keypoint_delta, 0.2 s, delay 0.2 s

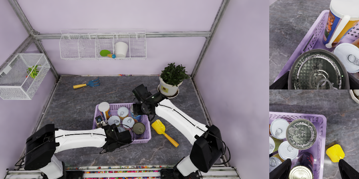R 57 698 428, -4 91 42, 99 0 10, 88. L -177 772 334, -38 66 65, 87 1 49, 88. Camera 874, 0 77 64, 100 0 0

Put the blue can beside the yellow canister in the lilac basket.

R500500500495500499504500500 L512450467503501502494498499
